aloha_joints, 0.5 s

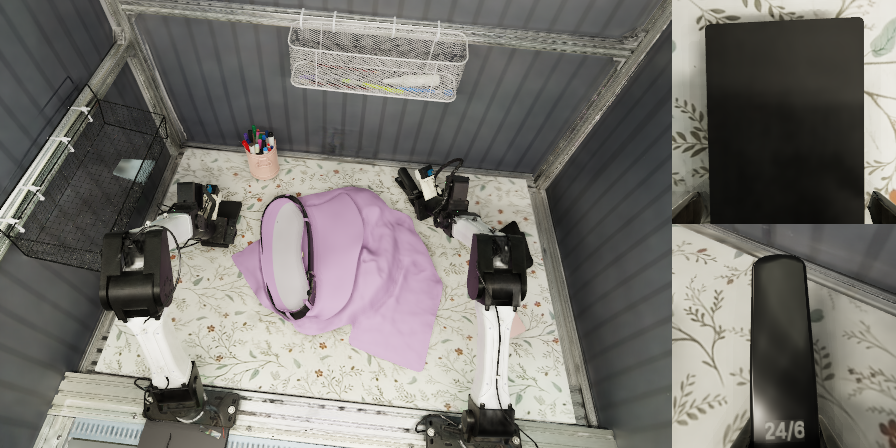R joints 3 145 102 6 -24 -17, 631 -193 13, 69 45 -56, 54 -84 -1, 30. L joints 10 113 67 -17 7 9, 444 365 19, 46 -4 -89, -2 -100 3, 93. Camera -97 4 971, 53 3 -85, 10 -100 3
[0.181, 1.968, 1.167, -0.292, 0.120, 0.156, 0.99, 0.059, 2.532, 1.775, 0.105, -0.412, -0.288, 0.32]

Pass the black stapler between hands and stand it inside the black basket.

[0.181, 1.968, 1.167, -0.292, 0.120, 0.156, 1.00, 0.061, 2.521, 1.775, 0.117, -0.406, -0.287, 0.24]
